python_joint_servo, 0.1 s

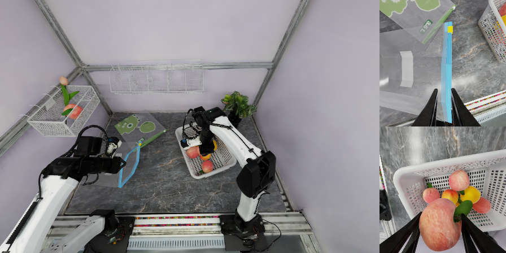R joints 28 106 105 -86 -4 -73, 304 -130 177, -1 9 -100, 99 17 1, 68. L joints -3 57 58 -64 10 4, 226 260 187, 43 -21 -88, -20 -97 14, 21. Camera -52 -61 791, 64 -1 -77, -2 -100 0
right.servo_j([0.484, 1.857, 1.824, -1.502, -0.065, -1.270])
right.gripper.move(0.068)
left.servo_j([-0.048, 0.991, 1.011, -1.121, 0.172, 0.072])
left.gripper.move(0.021)

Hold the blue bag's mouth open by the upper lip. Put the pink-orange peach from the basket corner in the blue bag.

right.servo_j([0.510, 1.800, 1.786, -1.366, -0.269, -1.178])
right.gripper.move(0.063)
left.servo_j([0.026, 1.092, 1.171, -1.176, 0.259, -0.013])
left.gripper.move(0.016)
